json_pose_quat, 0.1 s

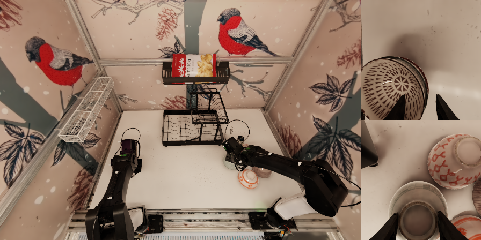R 298 -192 68, 49 -20 -85, -38 -92 0, 47. L 247 375 91, 31 25 -92, 5 -97 -25, 38. Camera -107 112 855, 66 -1 -75, -3 -100 -2
{"right": {"position": [0.298, -0.192, 0.068], "rotation": [0.052, 0.943, -0.187, 0.268], "gripper": 0.047}, "left": {"position": [0.247, 0.375, 0.091], "rotation": [0.128, -0.979, -0.004, -0.160], "gripper": 0.038}}

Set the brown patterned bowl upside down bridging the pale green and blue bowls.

{"right": {"position": [0.294, -0.195, 0.060], "rotation": [0.057, 0.944, -0.187, 0.264], "gripper": 0.002}, "left": {"position": [0.246, 0.374, 0.086], "rotation": [0.121, -0.980, -0.002, -0.160]}}
